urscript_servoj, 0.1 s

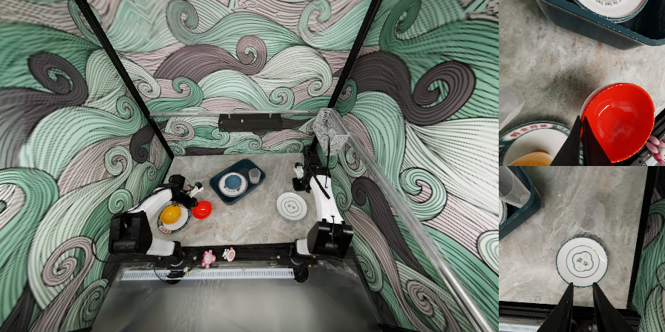R joints -9 81 77 -69 -5 -14, 297 -332 204, 32 4 -95, 10 -99 -1, 28. L joints 1 83 52 -49 18 34, 266 250 83, 15 -33 -93, -59 -79 18, 5. Camera -135 -70 894, 65 0 -76, -1 -100 -1
servoj([-0.1623, 1.4105, 1.3515, -1.1968, -0.0935, -0.2495]) # right
rq_move(180) # right
servoj([0.0186, 1.4529, 0.9027, -0.8614, 0.3175, 0.5917]) # left
rq_move(241) # left

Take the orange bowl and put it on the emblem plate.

servoj([-0.0045, 1.3303, 1.2726, -1.1276, -0.0621, -0.0724]) # right
rq_move(166) # right
servoj([-0.0994, 1.4394, 1.0036, -0.9373, 0.2996, 0.4586]) # left
rq_move(255) # left
